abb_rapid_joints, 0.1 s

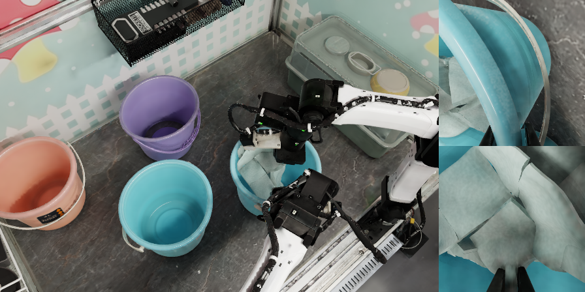R joints 38 95 92 -79 2 -9, 259 -109 181, 13 5 -99, 73 -68 6, 9. L joints -72 87 74 -49 -18 60, 171 -27 170, 45 -32 -83, -68 48 -55, 17. Camera 7 286 962, 41 -32 -86, -62 -79 0
T_ROB_R: MoveAbsJ [38.2,95.2,91.9,-79.2,1.8,-9.0], vmax, fine, tool0;
T_ROB_R: g_MoveTo 8.6;
T_ROB_L: MoveAbsJ [-71.7,87.1,74.3,-49.1,-18.4,59.9], vmax, fine, tool0;
T_ROB_L: g_MoveTo 17.1;

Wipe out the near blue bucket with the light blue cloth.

T_ROB_R: MoveAbsJ [40.0,94.3,82.8,-71.0,1.4,-8.1], vmax, fine, tool0;
T_ROB_R: g_MoveTo 0.0;
T_ROB_L: g_MoveTo 3.2;
